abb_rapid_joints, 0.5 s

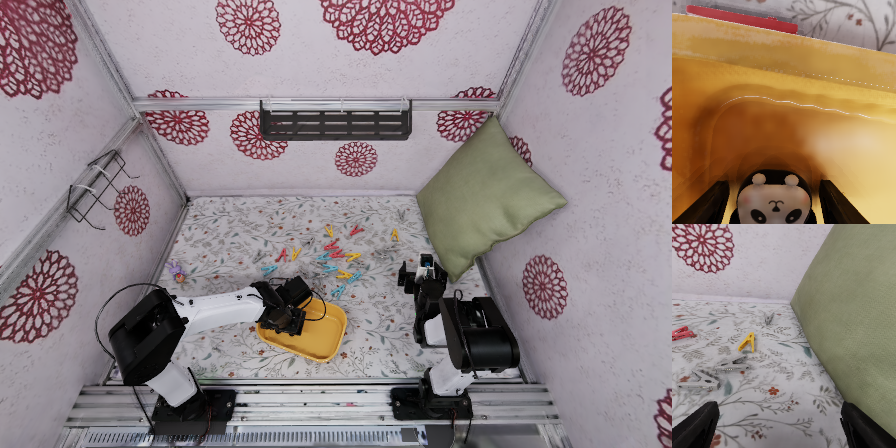R joints 0 92 11 68 8 -3, 360 -326 96, 97 -13 -21, -12 -99 8, 87. L joints -50 96 54 -40 -6 -40, 208 86 20, 18 -3 -98, -19 -98 0, 65. Camera -127 -61 883, 64 0 -77, -1 -100 0
T_ROB_R: MoveAbsJ [0.2,91.9,10.7,68.2,7.9,-2.6], vmax, fine, tool0;
T_ROB_R: g_MoveTo 87.2;
T_ROB_L: MoveAbsJ [-49.9,96.3,53.8,-40.3,-6.4,-39.6], vmax, fine, tool0;
T_ROB_L: g_MoveTo 65.2;

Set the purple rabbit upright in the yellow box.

T_ROB_L: MoveAbsJ [-49.7,91.8,61.7,-52.7,-6.4,-38.9], vmax, fine, tool0;
T_ROB_L: g_MoveTo 66.2;
